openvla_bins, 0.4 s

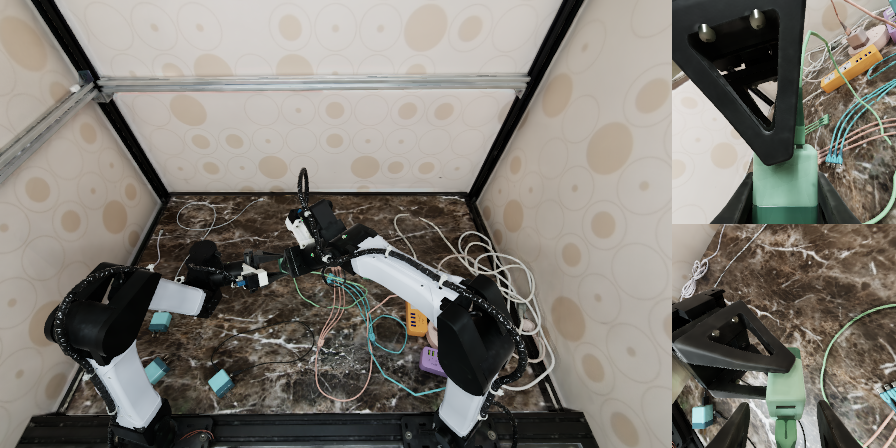R -105 95 734, -60 27 75, 74 -18 65, 48. L -135 104 762, 97 -14 20, 12 98 13, 40. Camera 798, 0 -64 -77

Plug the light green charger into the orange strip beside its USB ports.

125 129 131 128 127 128 130 128 128 128 128 128 128 0
